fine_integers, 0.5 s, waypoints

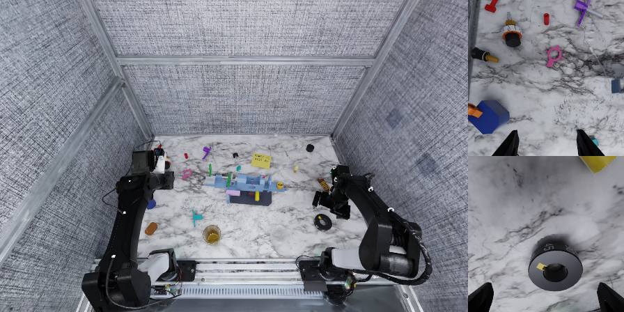R 215 -344 76, 3 -2 -100, -46 -89 1, 95. L 289 328 216, 59 0 -80, 0 -100 0, 54. Camera -132 55 878, 63 0 -78, 0 -100 0
21548,-34436,7552,30378,-7450,486,9468,28918,32826,21649,-29819,35,-9830,5368

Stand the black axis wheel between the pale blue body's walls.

18891,-34617,7243,30422,-7607,-34,9520,28947,32821,21663,-29819,39,-9844,5436
